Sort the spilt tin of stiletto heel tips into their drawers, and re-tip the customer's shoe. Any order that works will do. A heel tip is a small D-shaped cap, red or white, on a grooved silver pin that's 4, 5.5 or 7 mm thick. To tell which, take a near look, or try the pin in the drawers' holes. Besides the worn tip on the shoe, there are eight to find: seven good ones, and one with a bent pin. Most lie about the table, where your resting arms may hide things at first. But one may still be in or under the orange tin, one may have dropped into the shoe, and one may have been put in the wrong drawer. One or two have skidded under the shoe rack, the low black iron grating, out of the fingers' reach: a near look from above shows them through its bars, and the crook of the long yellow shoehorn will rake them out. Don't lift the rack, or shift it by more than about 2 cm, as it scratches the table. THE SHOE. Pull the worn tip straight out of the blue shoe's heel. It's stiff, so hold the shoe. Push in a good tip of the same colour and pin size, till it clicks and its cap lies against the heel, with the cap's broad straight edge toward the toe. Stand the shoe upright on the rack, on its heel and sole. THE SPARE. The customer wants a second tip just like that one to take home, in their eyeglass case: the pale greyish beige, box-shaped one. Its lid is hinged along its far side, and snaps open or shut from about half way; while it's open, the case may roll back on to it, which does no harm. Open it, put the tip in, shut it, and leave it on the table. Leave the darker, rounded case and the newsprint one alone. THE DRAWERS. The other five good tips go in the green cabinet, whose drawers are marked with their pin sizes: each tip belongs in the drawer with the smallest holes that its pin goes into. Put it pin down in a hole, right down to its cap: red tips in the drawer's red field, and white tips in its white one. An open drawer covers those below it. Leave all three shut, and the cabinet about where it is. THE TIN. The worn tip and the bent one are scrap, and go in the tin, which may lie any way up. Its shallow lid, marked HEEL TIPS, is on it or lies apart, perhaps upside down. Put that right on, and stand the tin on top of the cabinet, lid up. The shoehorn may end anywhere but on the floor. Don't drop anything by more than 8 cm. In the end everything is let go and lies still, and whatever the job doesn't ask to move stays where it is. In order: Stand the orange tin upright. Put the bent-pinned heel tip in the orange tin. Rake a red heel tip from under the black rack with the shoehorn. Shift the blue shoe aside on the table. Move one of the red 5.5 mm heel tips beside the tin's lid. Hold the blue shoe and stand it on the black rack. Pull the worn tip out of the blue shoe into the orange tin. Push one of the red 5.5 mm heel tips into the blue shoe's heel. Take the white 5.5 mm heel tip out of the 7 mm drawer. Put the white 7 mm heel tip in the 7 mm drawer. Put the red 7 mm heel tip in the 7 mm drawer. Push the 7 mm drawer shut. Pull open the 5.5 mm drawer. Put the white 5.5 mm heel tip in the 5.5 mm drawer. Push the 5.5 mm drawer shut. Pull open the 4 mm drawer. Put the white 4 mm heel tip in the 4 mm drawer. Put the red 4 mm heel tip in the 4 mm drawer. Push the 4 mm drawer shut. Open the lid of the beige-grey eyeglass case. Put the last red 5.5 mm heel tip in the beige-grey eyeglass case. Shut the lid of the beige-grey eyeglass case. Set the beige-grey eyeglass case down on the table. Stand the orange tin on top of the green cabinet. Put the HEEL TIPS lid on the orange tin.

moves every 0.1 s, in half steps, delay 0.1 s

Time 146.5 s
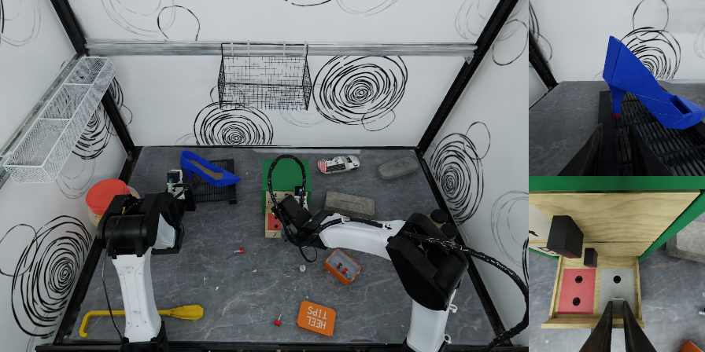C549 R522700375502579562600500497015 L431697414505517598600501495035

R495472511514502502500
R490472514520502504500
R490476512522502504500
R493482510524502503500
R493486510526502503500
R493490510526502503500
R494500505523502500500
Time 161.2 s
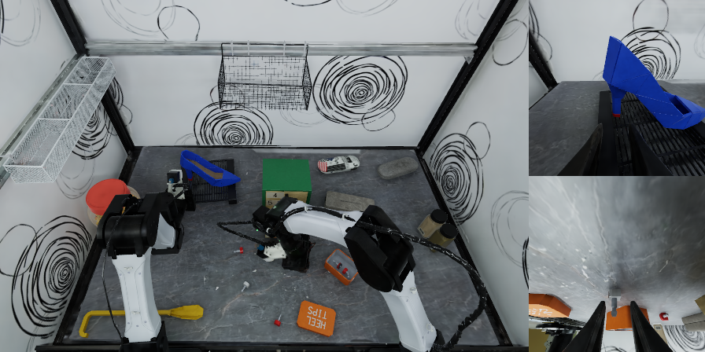C549 R526711344534594493520500598033 L431697414505517598600501495035

R497516495
R497516495
R497516495497500495500
R499516496497500495500
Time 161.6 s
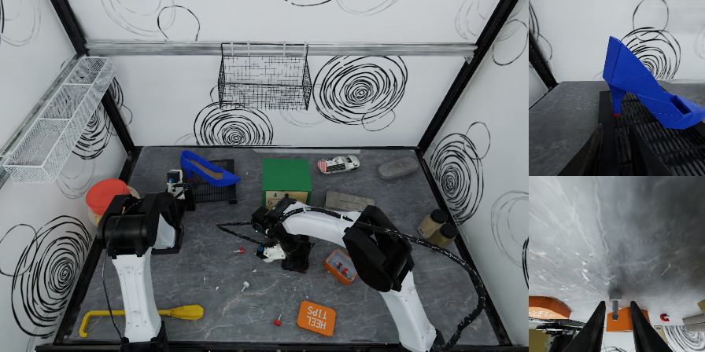C549 R526711344534594493521499598033 L431697414505517598600501495035

R499514496497498495500
R499506498
hold
hold
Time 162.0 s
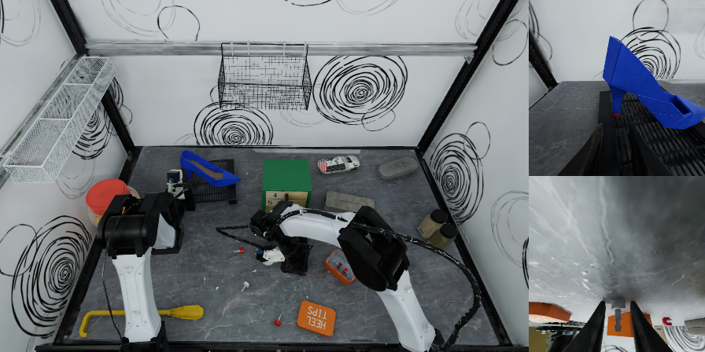C549 R526713344536593493520500598033 L431697414505517598600501495035

hold
hold
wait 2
R502500499498500499494
R502500499498500499494
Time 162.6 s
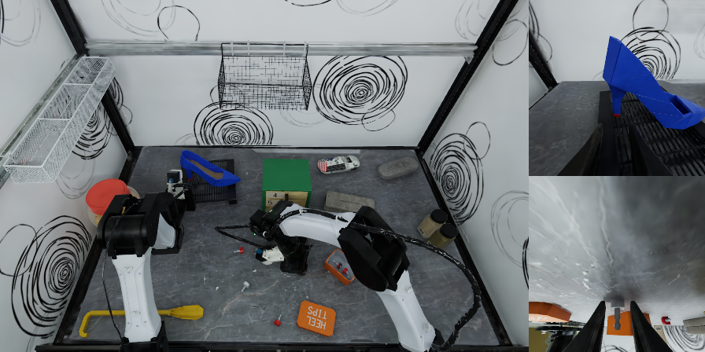C549 R526713344536593493520500598032 L431697414505517598600501495035

R502500501500500500488
R500500500500500500488
R500500500500500500488
R500500500500500500490
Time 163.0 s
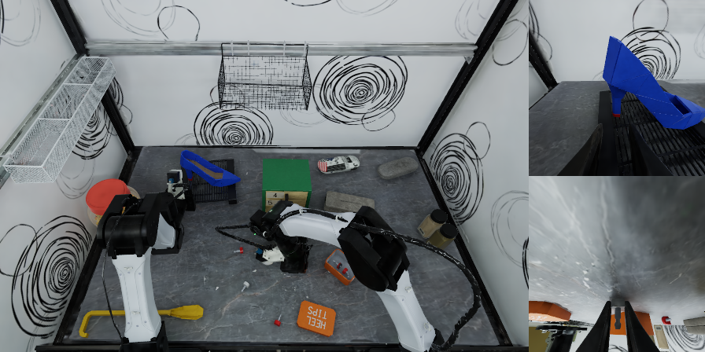C549 R526713344536593493520500598017 L431697414505517598600501495035

R500500500500500500491
R500500500500500500492
R500500500500500500495
R500500500500500500495
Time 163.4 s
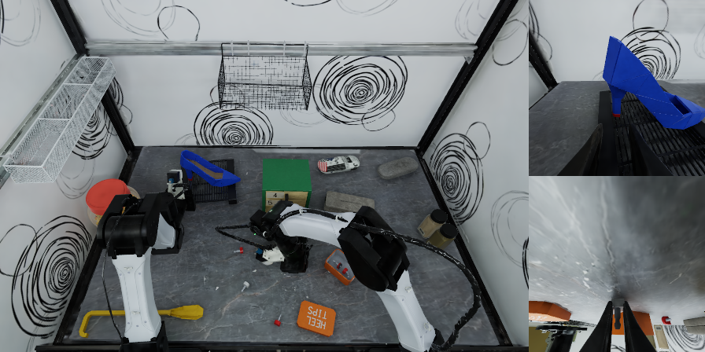C549 R526713344536593493520500598014 L431697414505517598600501495035

R498476491491498504504
R499452481483494508500
R478442475470486531500
R458438471462480551500
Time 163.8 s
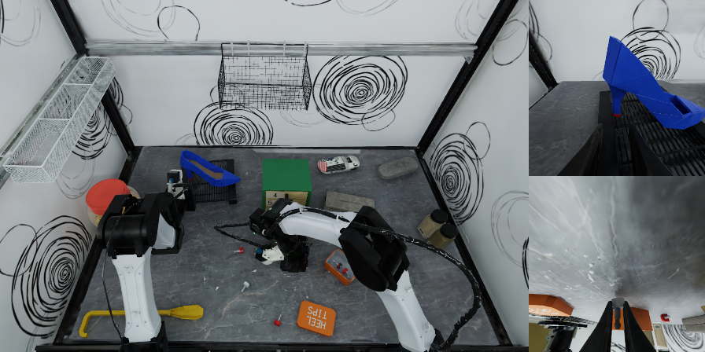C549 R525711343535593490518504598014 L431697414505517598600501495035

R447442476462474574500
R436444483463472589500
R434454483472468596500
R435466481475466599500
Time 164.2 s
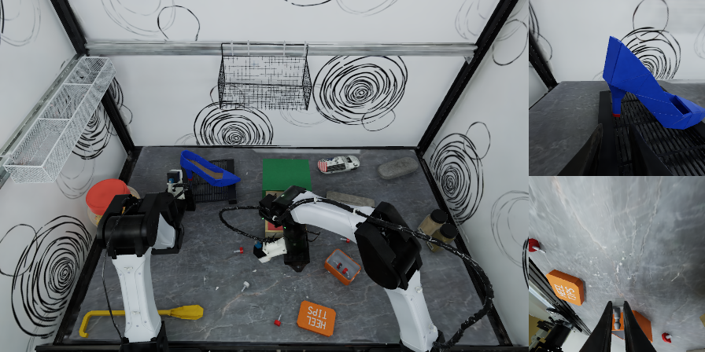C549 R521705340509596474505526597015 L431697414505517598600501495035

R435474479483464601500
R434472485490464605500
R435470487500466606500
R436466492508468609500
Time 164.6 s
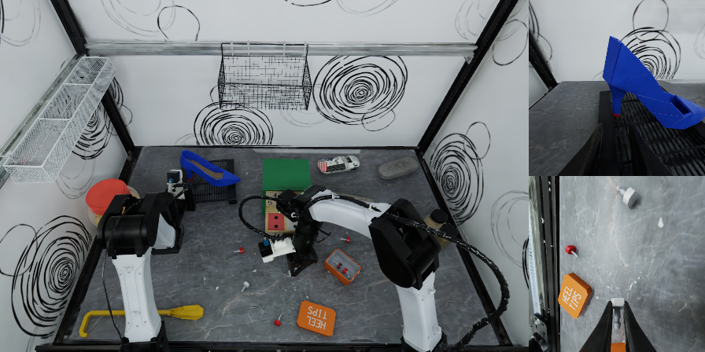C549 R516705336472587459476535591015 L431697414505517598600501495035

R442468491513472604500
R447468495517476599500
R453472497517480591500
R456474500519484583500
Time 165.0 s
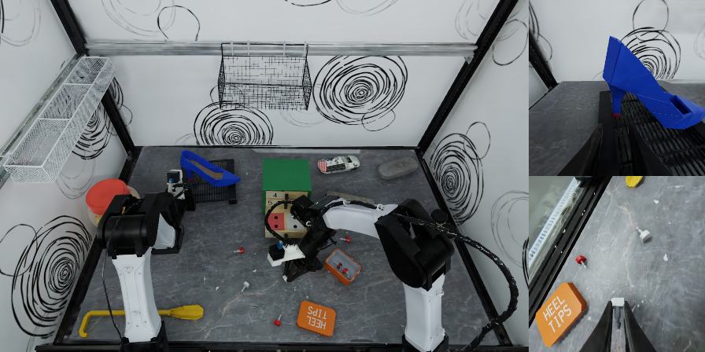C549 R512706333448573456458523588015 L431697414505517598600501495035

R463478499520486573500
R469486499519490564500
R477500500513494550500
R485514500508496536500
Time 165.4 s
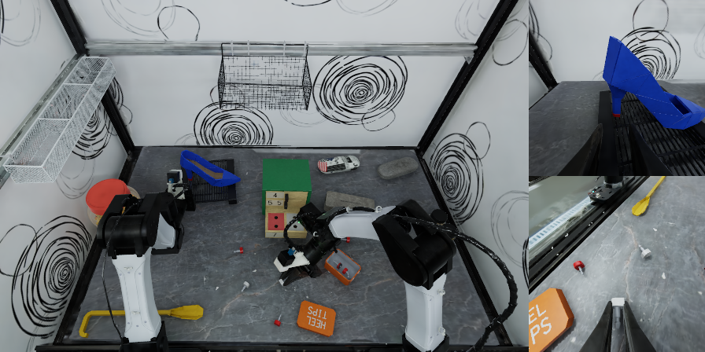C549 R510708331433560456449505586015 L431697414505517598600501495035

R493520496501498523500
R498522491496500513500
R498508491495500511500
R497498495497500512500
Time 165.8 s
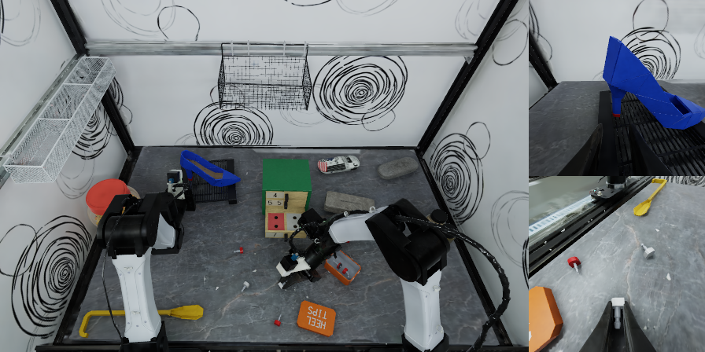C549 R509712331430556456448501585015 L431697414505517598600501495035

R497494497499500512500
R497494497499500512500
R497494497497500512500
R497494497497500512500
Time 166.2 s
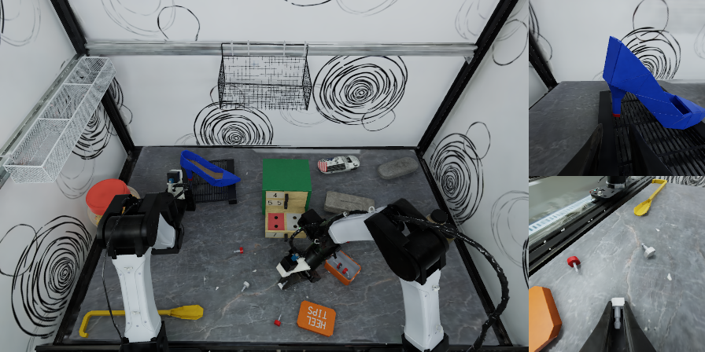C549 R509712331429555456448501585015 L431697414505517598600501495035

R499494496497500510500
R499494498498500508500
R498494499
R498496501
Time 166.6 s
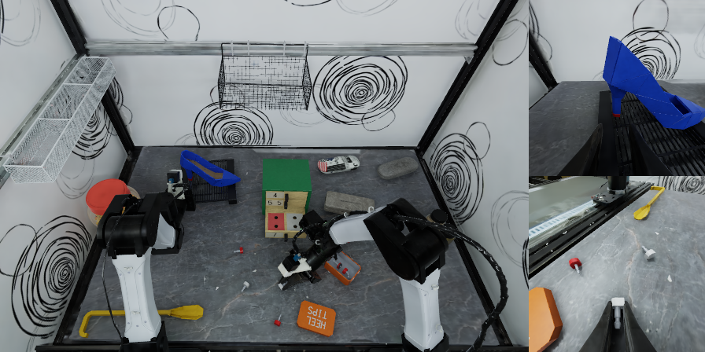C549 R509712330427552455448500585015 L431697414505517598600501495035

hold
hold
hold
hold
R500500500501502498520
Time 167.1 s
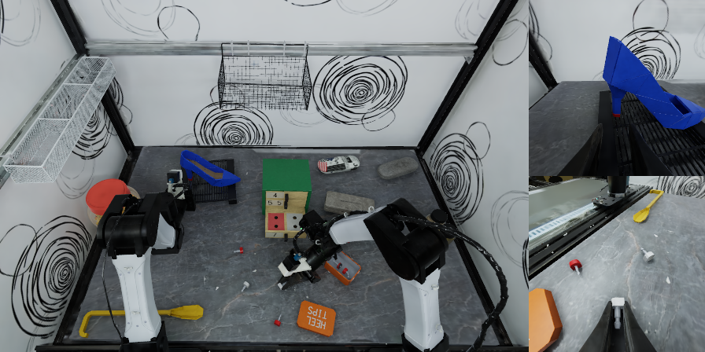C549 R509711330427551455448500585015 L431697414505517598600501495035

R500500500501500498520
R500500500501500498513
hold
hold
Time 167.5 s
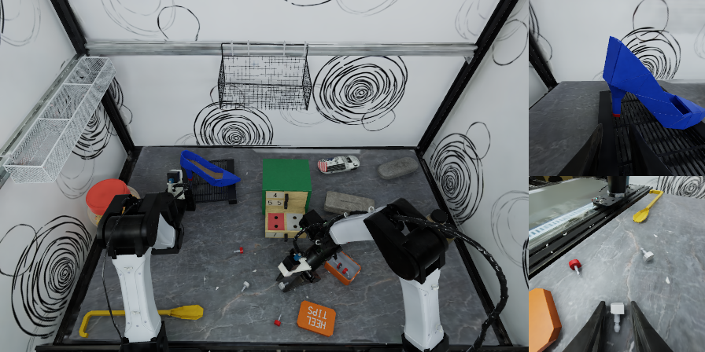C549 R509711330427551455448499585033 L431697414505517598600501495035

hold
R514480487494500484500
R526460474488500471500
R537446482497498447500
R539434495511494428500
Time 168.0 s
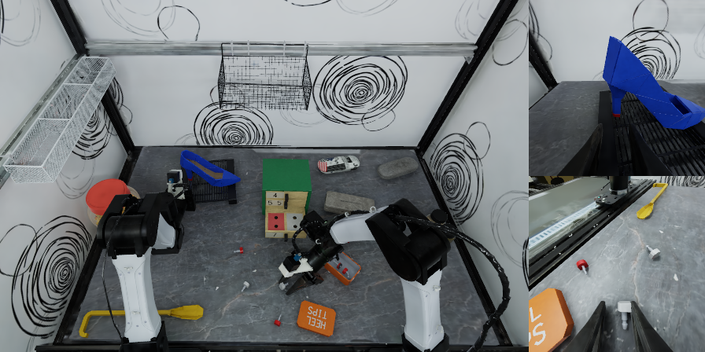C549 R511710328431555453448507585033 L431697414505517598600501495035

R533442508524492417500
R538456507531492409500
R541472508537496409500
R544474515545500411500
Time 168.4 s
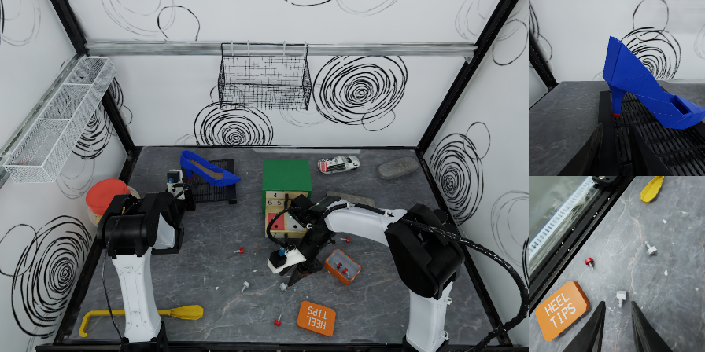C549 R512700331456580459447514584033 L431697414505517598600501495035

R537470521555500420500
R529462529563502427500
R517464528564500439500
R507466527565500450500
